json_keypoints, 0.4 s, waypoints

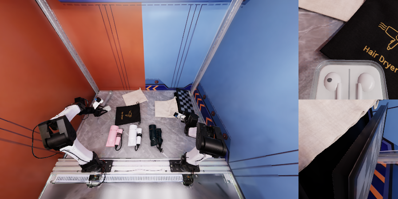R 396 -386 72, 93 -7 -36, 33 -28 90, 6. L 398 338 122, 47 -63 -62, -74 -67 12, 57. Camera -54 -64 793, 65 0 -76, 0 -100 -1
{"right": {"points": [284.8, -377.3, 115.8, 391.9, -382.0, 60.3, 400.7, -389.4, 84.1]}, "left": {"points": [341.8, 413.4, 196.5, 369.6, 312.0, 126.9, 426.5, 363.6, 117.5]}}

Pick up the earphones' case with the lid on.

{"right": {"points": [284.5, -398.9, 135.3, 393.2, -404.8, 83.9, 398.7, -414.4, 100.5]}, "left": {"points": [362.6, 355.4, 223.7, 377.0, 249.4, 160.0, 436.9, 279.5, 158.7]}}
